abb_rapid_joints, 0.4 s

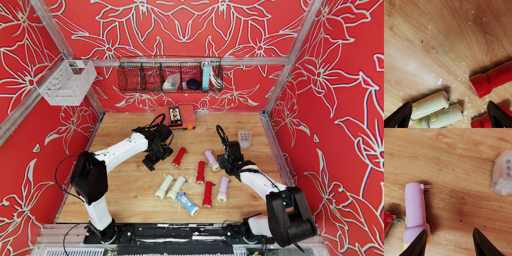R joints 16 77 37 -10 9 -2, 338 -233 90, 67 4 -75, 20 -97 12, 61. L joints -34 106 84 -63 -2 -79, 306 103 101, 9 -3 -100, 71 -70 8, 93. Camera -127 -66 882, 64 1 -77, 0 -100 -1
T_ROB_R: MoveAbsJ [16.3,76.9,37.1,-9.8,9.0,-1.8], vmax, fine, tool0;
T_ROB_R: g_MoveTo 60.9;
T_ROB_L: MoveAbsJ [-34.2,106.5,84.4,-62.7,-2.0,-78.7], vmax, fine, tool0;
T_ROB_L: g_MoveTo 93.4;

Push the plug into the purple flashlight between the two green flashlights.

T_ROB_R: MoveAbsJ [19.7,80.5,44.3,-20.5,4.7,-0.5], vmax, fine, tool0;
T_ROB_R: g_MoveTo 60.1;
T_ROB_L: MoveAbsJ [-35.7,116.5,97.9,-77.2,13.1,-91.5], vmax, fine, tool0;
